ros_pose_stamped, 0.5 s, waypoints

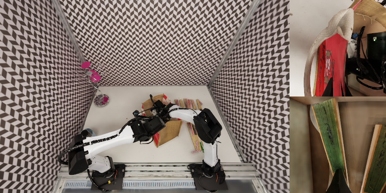R 299 -8 28, 2 30 -96, 51 -82 -24, 0. L 232 53 194, 69 -10 -71, 42 -75 51, 12. Camera -114 70 872, 64 1 -77, 0 -100 -1
right_pose: {position: {x: 0.2994, y: -0.0082, z: 0.0276}, orientation: {x: -0.954, y: -0.261, z: -0.050, w: 0.141}}
right_gripper: {position: 0.0000}
left_pose: {position: {x: 0.2322, y: 0.0530, z: 0.1936}, orientation: {x: 0.873, y: 0.308, z: 0.335, w: 0.177}}
left_gripper: {position: 0.0118}

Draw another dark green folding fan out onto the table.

right_pose: {position: {x: 0.2918, y: -0.0417, z: 0.0672}, orientation: {x: -0.964, y: -0.259, z: -0.063, w: 0.018}}
right_gripper: {position: 0.0415}
left_pose: {position: {x: 0.2321, y: 0.0530, z: 0.1934}, orientation: {x: 0.873, y: 0.307, z: 0.335, w: 0.177}}
left_gripper: {position: 0.0000}
